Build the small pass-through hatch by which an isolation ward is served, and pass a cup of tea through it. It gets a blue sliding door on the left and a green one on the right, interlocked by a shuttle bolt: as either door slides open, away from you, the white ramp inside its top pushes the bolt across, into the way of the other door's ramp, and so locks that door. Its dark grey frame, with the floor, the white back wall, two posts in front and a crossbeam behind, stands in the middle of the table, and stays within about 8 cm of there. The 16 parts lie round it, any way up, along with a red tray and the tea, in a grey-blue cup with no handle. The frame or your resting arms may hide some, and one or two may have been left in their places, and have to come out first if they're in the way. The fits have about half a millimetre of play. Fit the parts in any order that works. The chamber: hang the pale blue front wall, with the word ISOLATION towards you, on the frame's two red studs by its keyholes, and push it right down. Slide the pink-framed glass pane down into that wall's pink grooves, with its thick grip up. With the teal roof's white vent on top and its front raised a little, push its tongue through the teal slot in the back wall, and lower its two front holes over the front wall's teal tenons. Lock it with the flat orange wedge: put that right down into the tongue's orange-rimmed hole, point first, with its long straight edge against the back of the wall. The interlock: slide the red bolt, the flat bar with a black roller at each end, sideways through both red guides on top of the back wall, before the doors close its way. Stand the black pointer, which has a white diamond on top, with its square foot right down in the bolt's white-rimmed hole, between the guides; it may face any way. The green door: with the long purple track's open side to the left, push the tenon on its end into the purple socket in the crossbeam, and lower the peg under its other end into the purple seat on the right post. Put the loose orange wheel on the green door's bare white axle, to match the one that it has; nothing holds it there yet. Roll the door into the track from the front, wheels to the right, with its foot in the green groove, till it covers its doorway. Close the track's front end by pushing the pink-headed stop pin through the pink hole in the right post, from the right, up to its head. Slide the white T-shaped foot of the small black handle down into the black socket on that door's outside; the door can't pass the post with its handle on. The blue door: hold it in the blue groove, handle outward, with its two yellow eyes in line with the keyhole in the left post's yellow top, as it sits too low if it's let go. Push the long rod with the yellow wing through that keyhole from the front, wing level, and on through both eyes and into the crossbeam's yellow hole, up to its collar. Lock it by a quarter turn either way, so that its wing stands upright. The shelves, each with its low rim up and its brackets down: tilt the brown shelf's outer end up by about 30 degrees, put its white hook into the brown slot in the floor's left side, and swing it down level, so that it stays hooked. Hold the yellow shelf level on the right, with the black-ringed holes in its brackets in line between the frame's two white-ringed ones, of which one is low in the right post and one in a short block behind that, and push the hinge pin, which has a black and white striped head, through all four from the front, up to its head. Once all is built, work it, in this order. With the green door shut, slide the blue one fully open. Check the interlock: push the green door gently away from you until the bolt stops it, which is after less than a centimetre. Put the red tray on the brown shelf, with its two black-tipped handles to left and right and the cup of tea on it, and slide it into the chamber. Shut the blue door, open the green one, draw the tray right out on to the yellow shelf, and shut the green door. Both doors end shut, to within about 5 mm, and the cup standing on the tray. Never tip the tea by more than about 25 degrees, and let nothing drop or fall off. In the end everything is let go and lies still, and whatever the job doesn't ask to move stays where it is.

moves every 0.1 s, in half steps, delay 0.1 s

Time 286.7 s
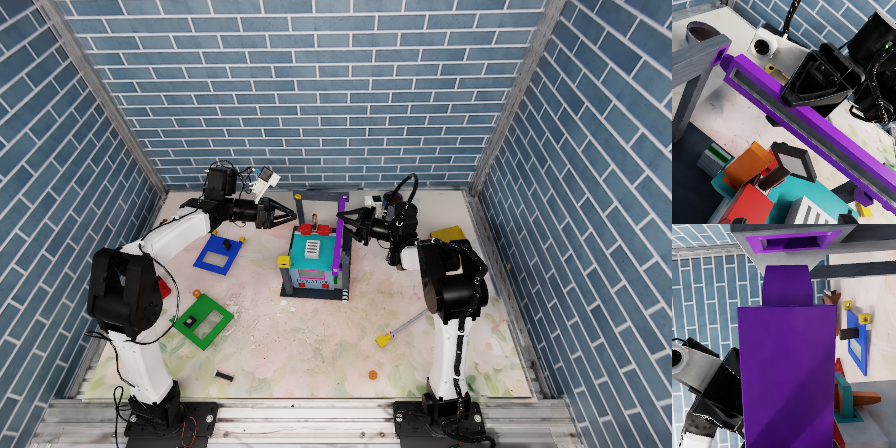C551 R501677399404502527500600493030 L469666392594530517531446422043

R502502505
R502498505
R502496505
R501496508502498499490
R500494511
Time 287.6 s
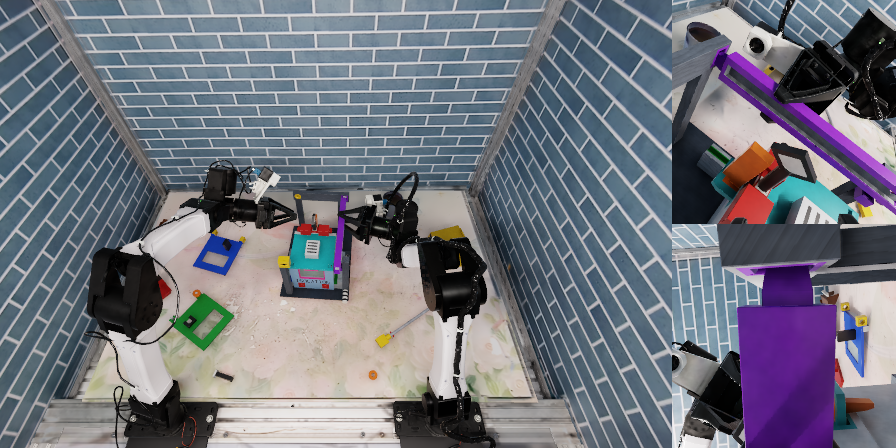C551 R502678400403502526501600493030 L469666392594530517531446421043

R500498511
R499498507
hold
hold
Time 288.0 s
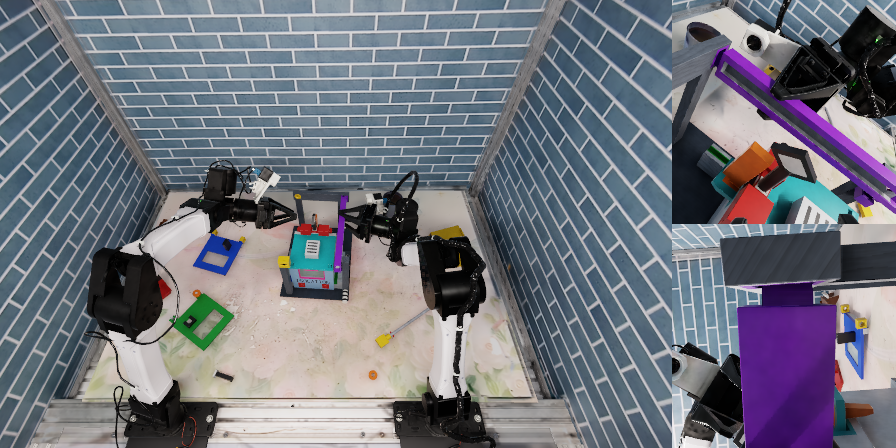C551 R502678401403502526501600493030 L469666392594530517531446421043

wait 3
R500498504
R499498507500498500490
R500498511
R500500511502496499490
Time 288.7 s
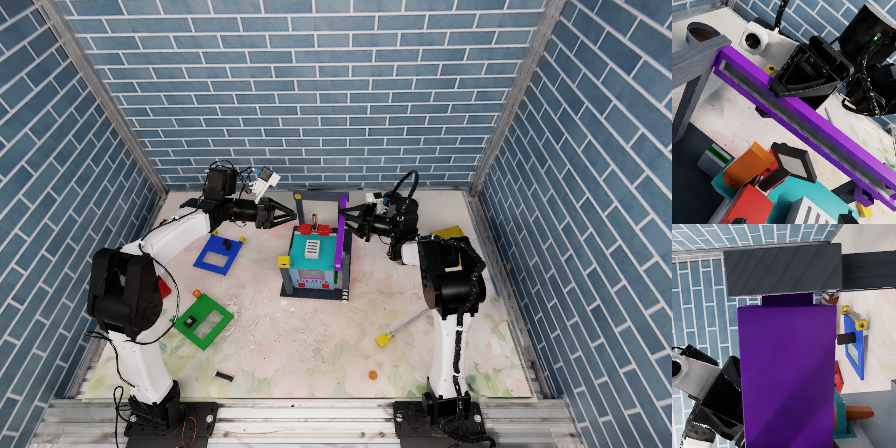C551 R502677403403502526501600493030 L469666392594530517531446421043

R500500504
hold
hold
hold
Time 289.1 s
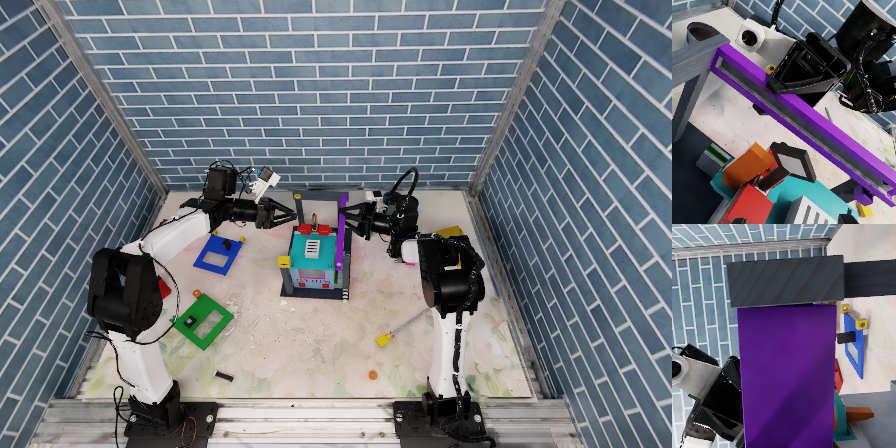C551 R502677403403503524501600493030 L469666392594530517531446421043

hold
R501502502504500500490
hold
R501502502
R501502502506500499490
R500502500
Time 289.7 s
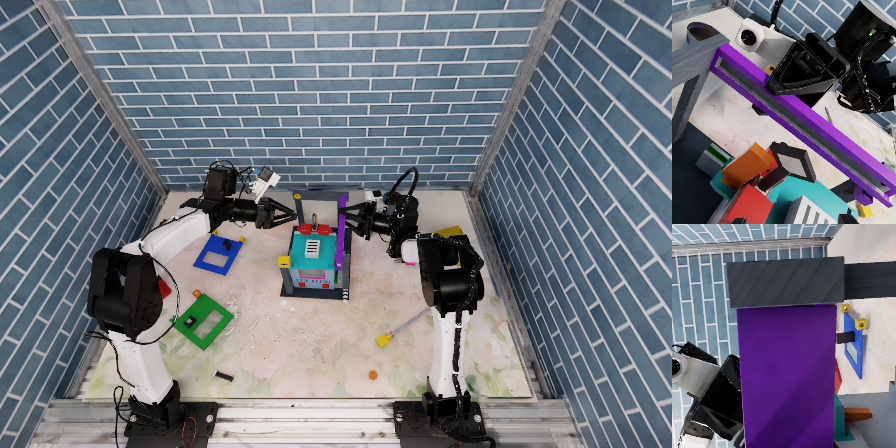C551 R502678403403502523501600495030 L469666392594530517531446421043

hold
hold
hold
hold
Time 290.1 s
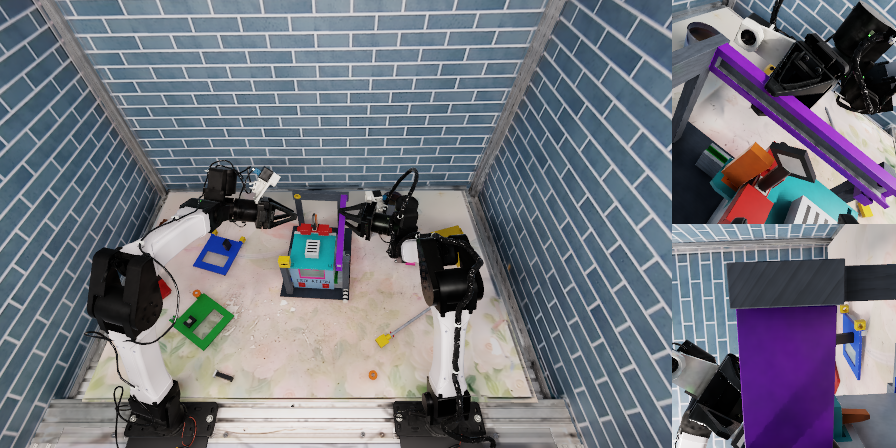C551 R502678403403502523501600496030 L469666392594530517531446421043

R501500502
R499500503500498500490
R496502502
R494502501503498501490
R496504500
R496502502504500500490
R498504501
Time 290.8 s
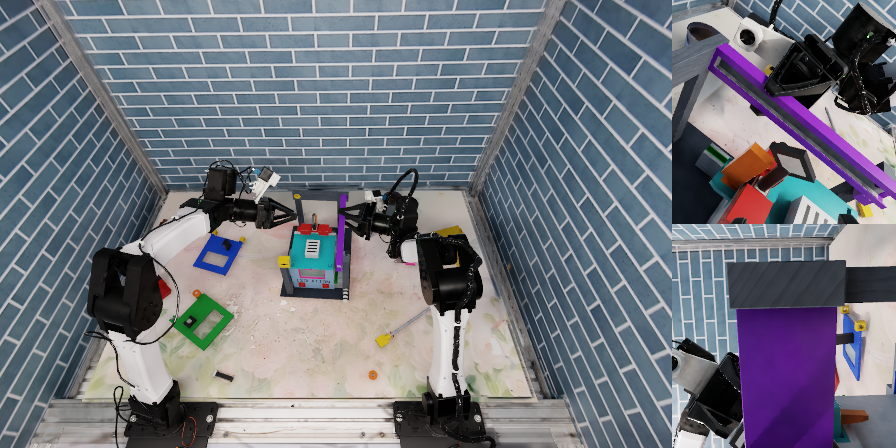C551 R502678403403501523501600498030 L469666392594530517531446421043

R498504501506502499490
hold
hold
hold
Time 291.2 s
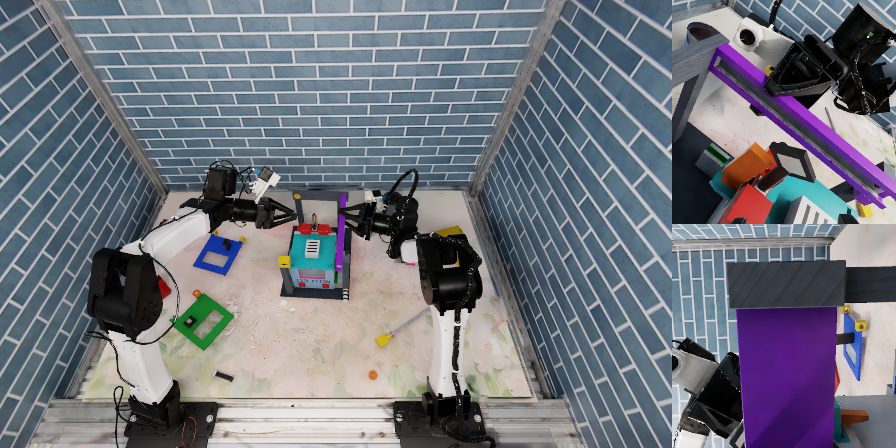C551 R502678403403501523501600498030 L469666392594530517531446421043

hold
hold
hold
hold
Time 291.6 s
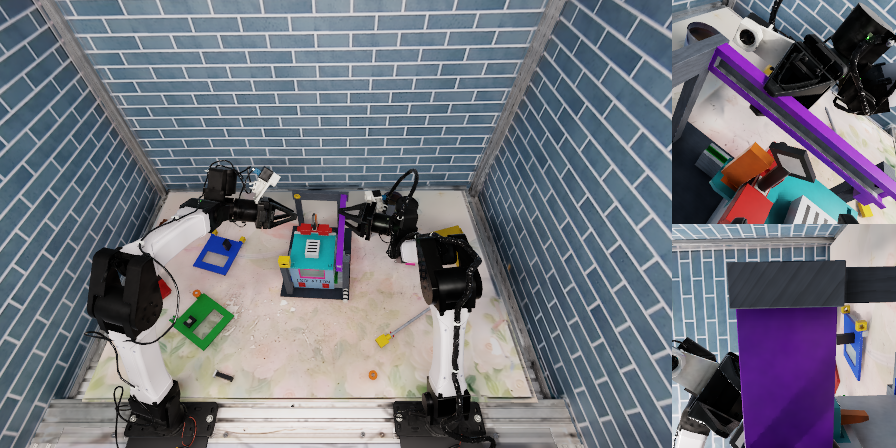C551 R502678404403501523501600498030 L469666392594530517531446421043

hold
hold
hold
hold
hold
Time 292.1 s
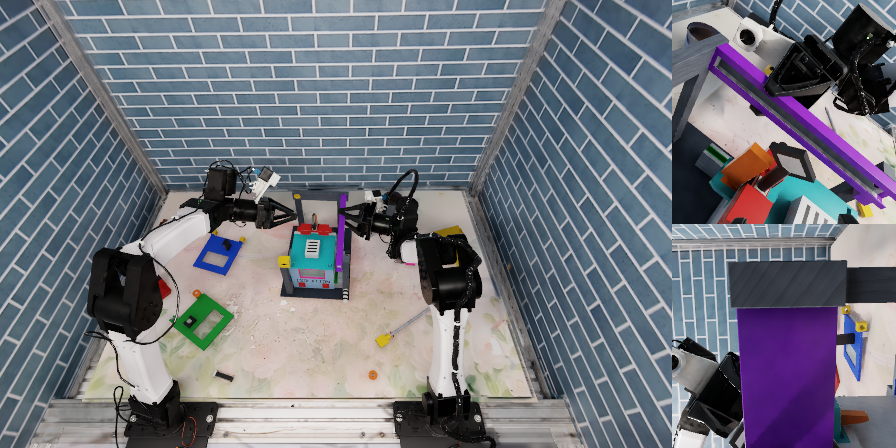C551 R502678404403501523500600499030 L469666392594530517531446421043

hold
hold
hold
R500504500502500499514
R500502500502500499514
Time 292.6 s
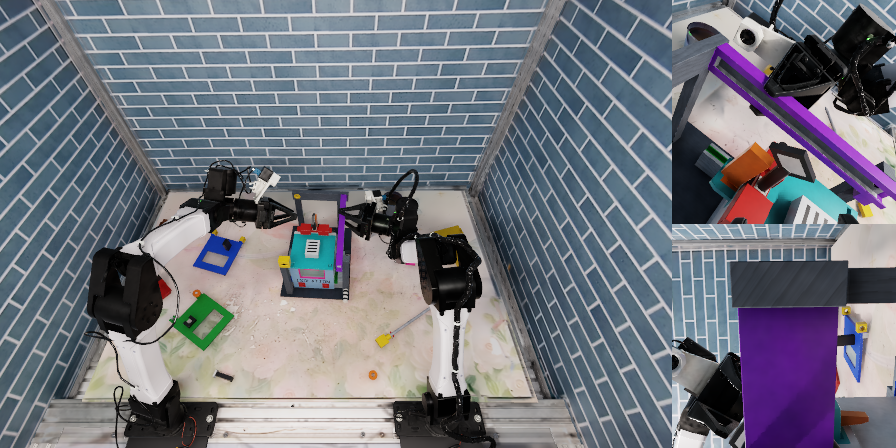C551 R502678404403501524501600502037 L469666392594530517531446421043

R500504500502500499513
R499502494487496501500
R498500490482494504500
R498500490482494504500
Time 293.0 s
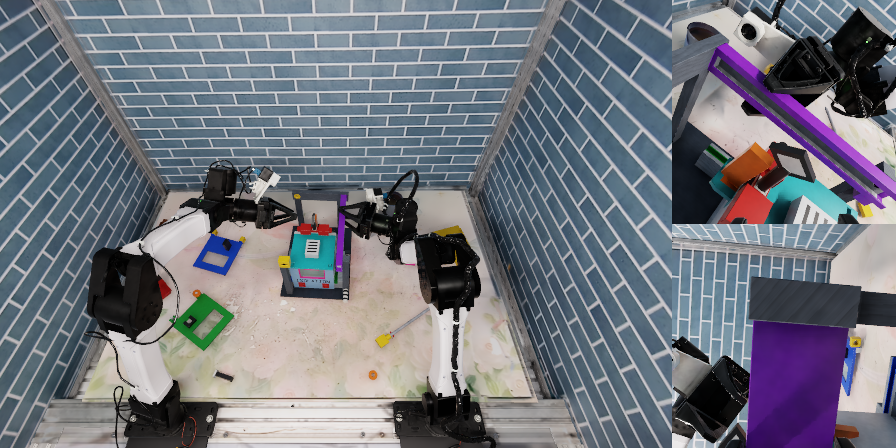C551 R502679405404501526503600507043 L469666392594530517531446421043

R514500487482494504500 L493504499495496502510
R528498485484496503500 L487506499491490504510
R548496480490496502500 L475510498480482509506
R565492475492498501500 L462512493471474513500
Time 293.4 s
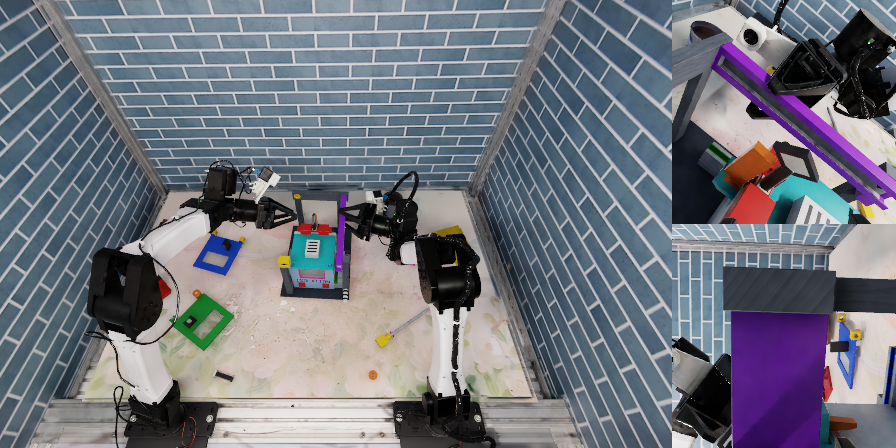C551 R505680403403501525502600503044 L468668393592533519536444426053

R570492475494498501500 L451502489467468515500
R560492477 L444492484465464516500
R535486484 L441482476465462516500
R511476486 L441482472464462516500
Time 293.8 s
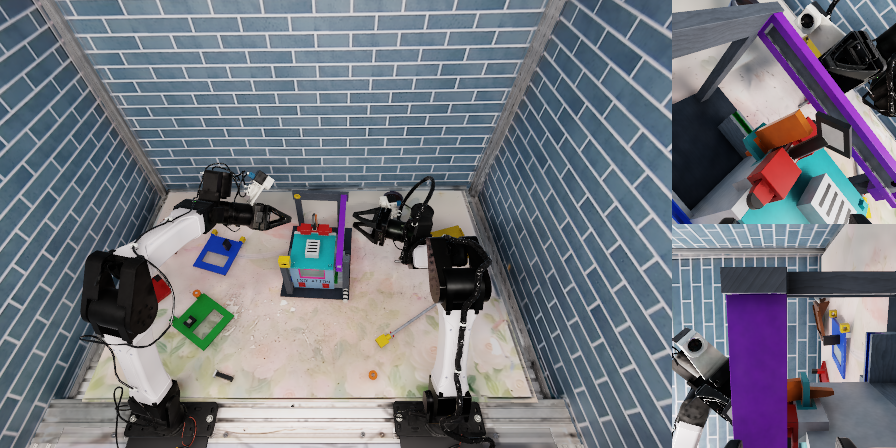C551 R514682401403502526502600498044 L461669392585544528551436442053

R503470488504494500500 L439490468462462517500
R502470490 L436498465462460517500
R500470491 L434502462460460518500
R501470493 L434502455462458517500
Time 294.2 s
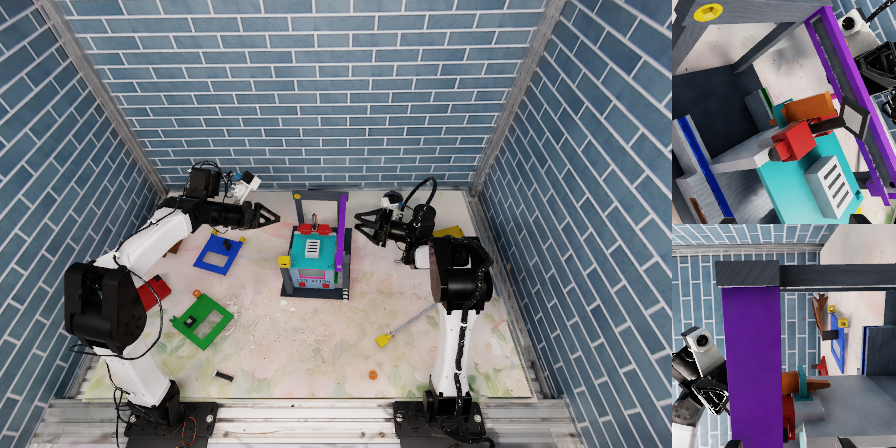C551 R514682400403502524501600498044 L453669388575556534566433464053

R502472495 L432502452462458517500
R503482497 L432506447462458517500
R503494501 L430508446463458519500
R503502503 L430514442463456519500
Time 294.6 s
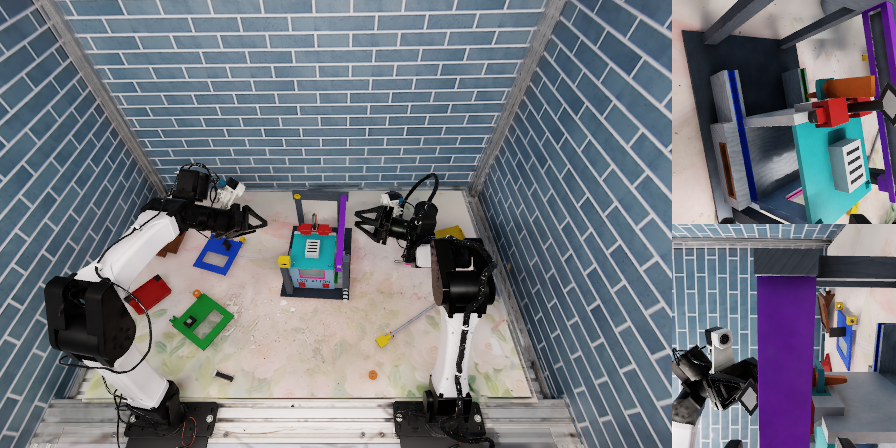C551 R513678400403501523501600501044 L445670383565567537575435486053

R503504503 L428518438463456519500
R502502504 L426518434463456521500
L426518433465456520500
L427520430465456520500
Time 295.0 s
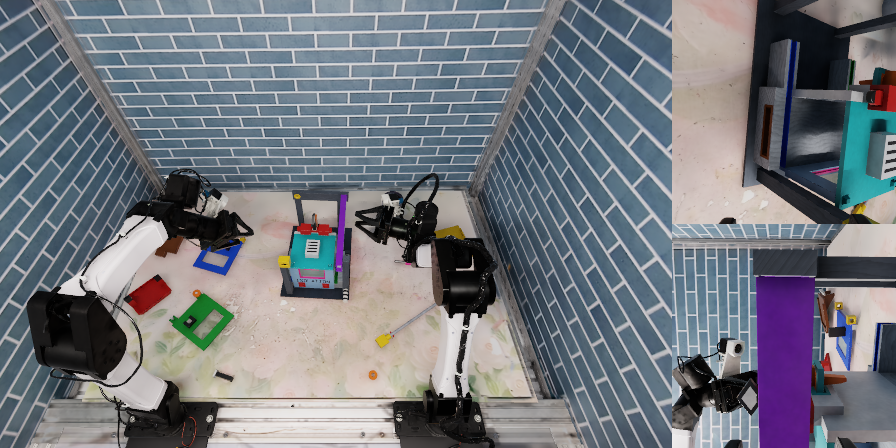C551 R514678400403501523501600500044 L434673375549579536581443515053

L425524426466456522500
L424526425466454522500
L424528420467454524500
L424528418468454526500
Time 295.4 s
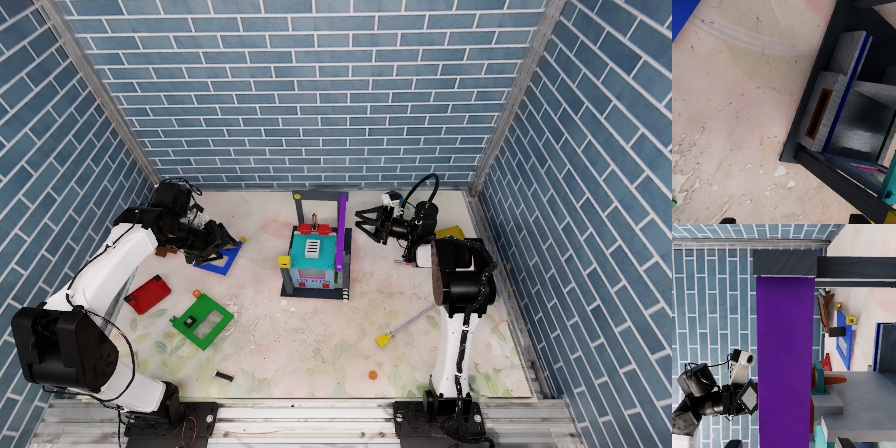C551 R514678400403501523501600500044 L426676367535588533581454536053

L425528416468454526500
L422530415470454527500
L441522432477466521500
L443524432477466521500
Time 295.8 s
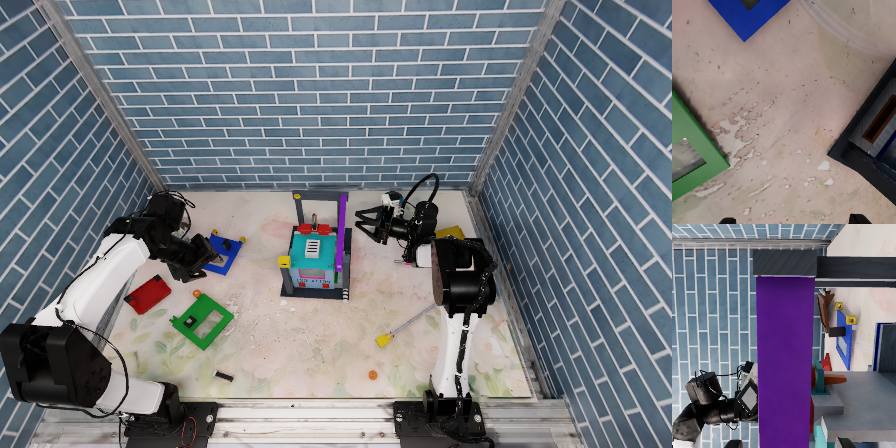C551 R514678400403501523501600500044 L416681357520595526576469557053

L440526431478466523500
L449524435480470520500
L445526433481468522500
L443530432479468522500
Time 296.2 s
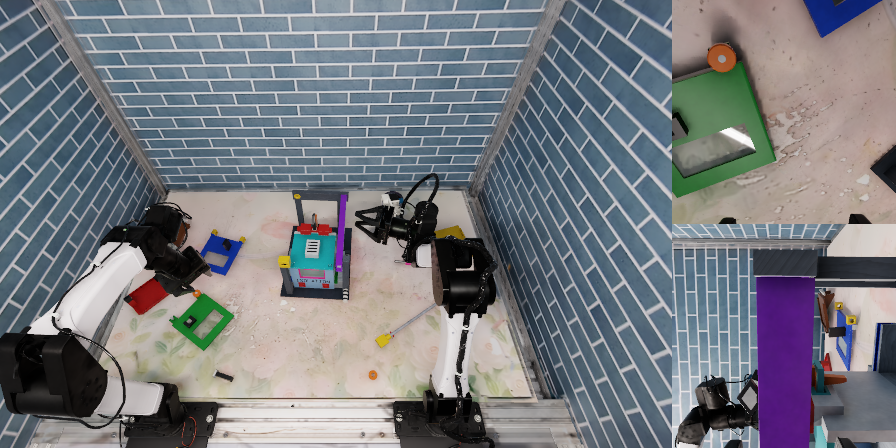C551 R514678400403501523501600501044 L410686350507598519570481569053

L447528436481470522500
L451530441483474521500
L456530447487478519500
L460530450488478517500
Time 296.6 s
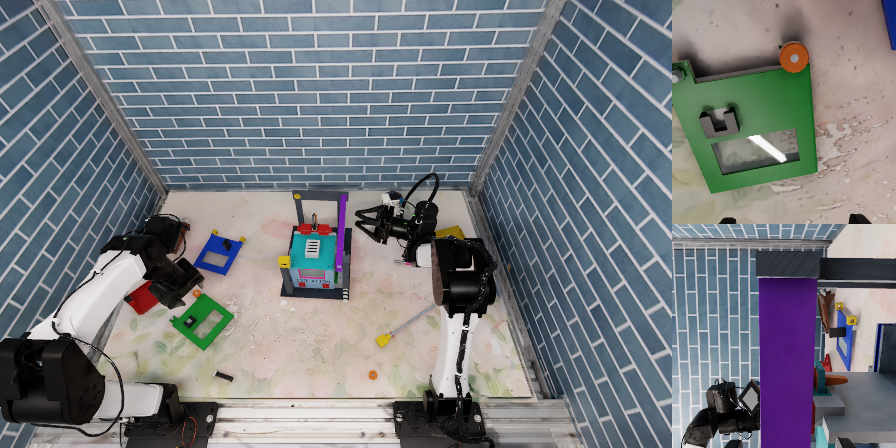C551 R514678400403501523501600501044 L405691344499599512564491577053

L464524459490480516500
L468518468493484514500
L475510474497488512500
L478508475496490511500
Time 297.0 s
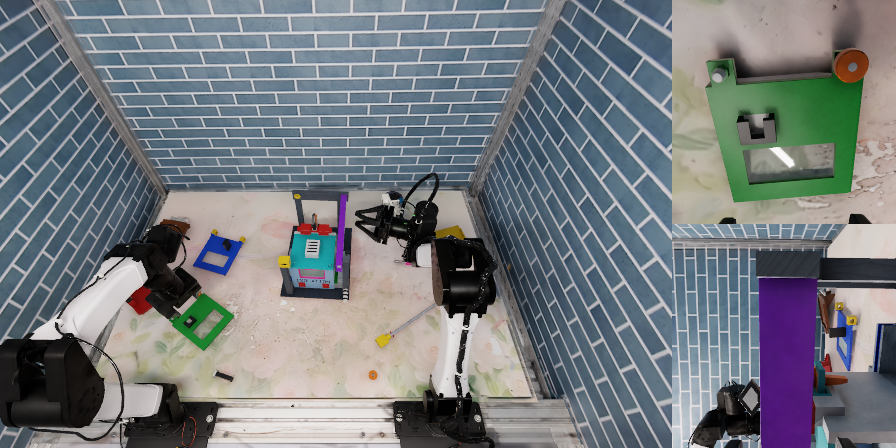C551 R514678400403501523501600501044 L402695341494599508559497581053

L481508478498492510500
L481510478497492508500
L483512477495492509500
L481510478495492509500
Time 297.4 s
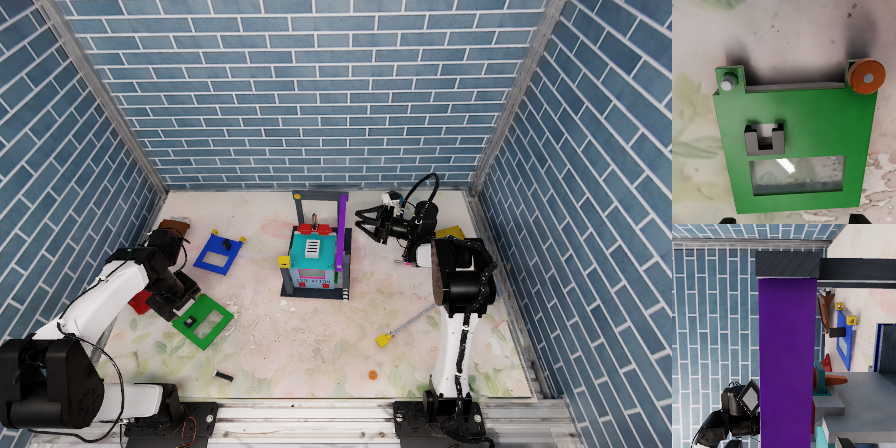C551 R514678400403501523501600501044 L400697340492599508557498582053

L484510479497492508500
L486506478496494506500
L486502480496494506500
L487496482496496506500
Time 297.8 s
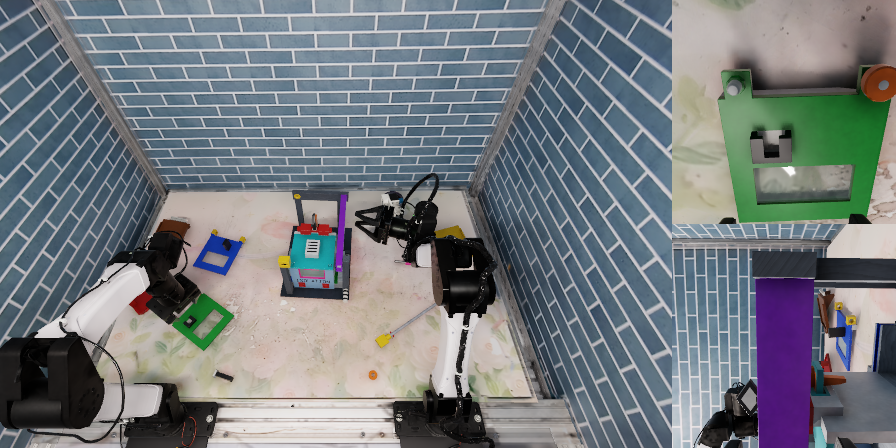C551 R514679400403501523501600500044 L400699339491599508556499583053

L489496481496496506500
L489496481496496506500
L489496481495496504500
L491496480495496504500
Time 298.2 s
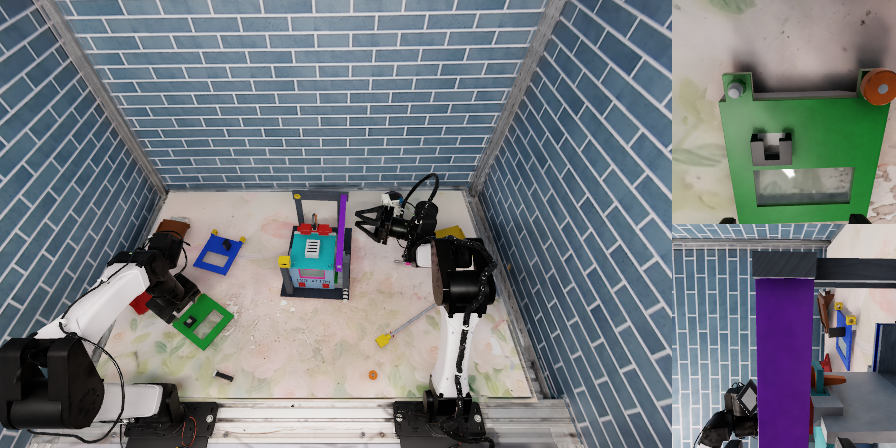C551 R514679400403501523501600500044 L399699339490599508555499583053

L493498484495498502500
L496500486
L499502492
hold
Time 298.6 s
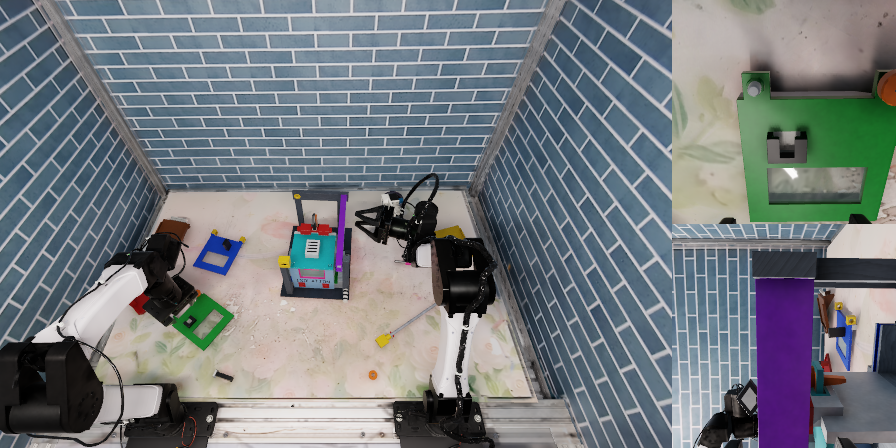C551 R514679400403501523501600500044 L398698337488599506554501584053

hold
hold
hold
L499512503
L498526505
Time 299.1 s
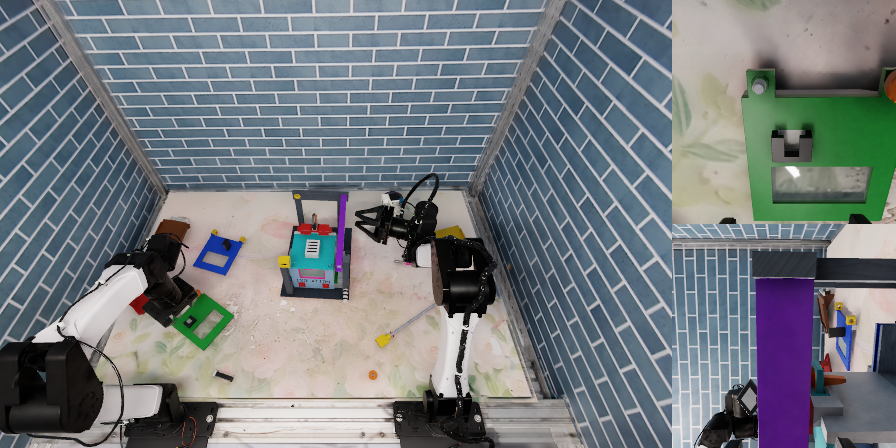C551 R514679400403501523501600500044 L398699337488599505554502584053

L498544505
L497552512
L497552517
L497536519
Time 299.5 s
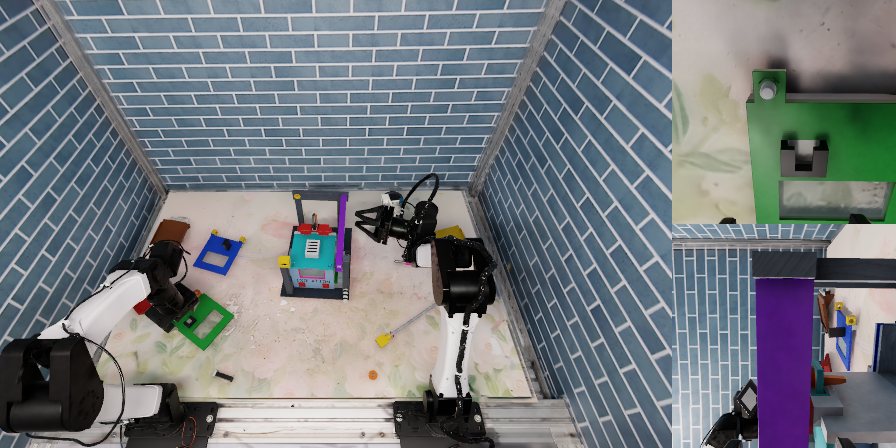C551 R514679400403501523501600500044 L398706335488599504553503584053

L498530521
L500526520
L500530515
L499528512
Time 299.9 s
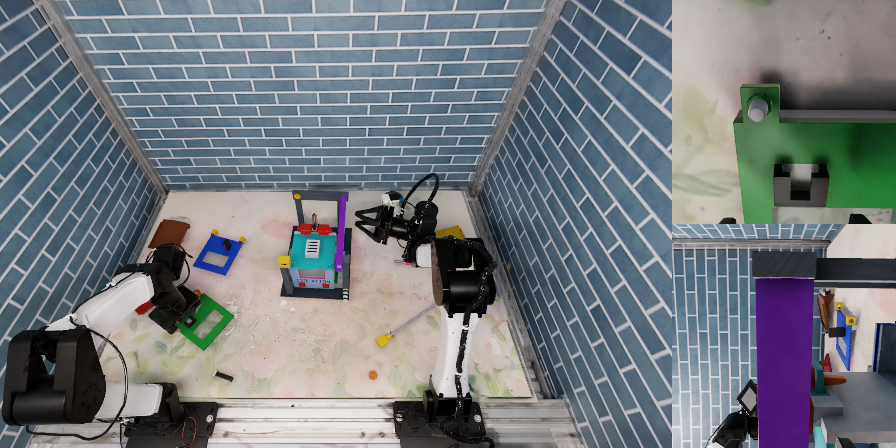C551 R514679400403501523501600500044 L397709337488599505553502585053

L499524512
L499522512
L500522511
L500524509
